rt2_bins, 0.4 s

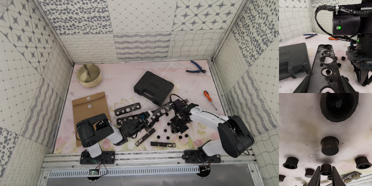R 147 -156 24, -17 25 -96, -82 -57 0, 20. L 206 -32 124, 56 -82 -9, -83 -56 -4, 49. Camera -139 38 977, 51 2 -86, -1 -100 -2

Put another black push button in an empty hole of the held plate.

0 142 125 184 121 118 127 212 128 128 128 128 128 128 186
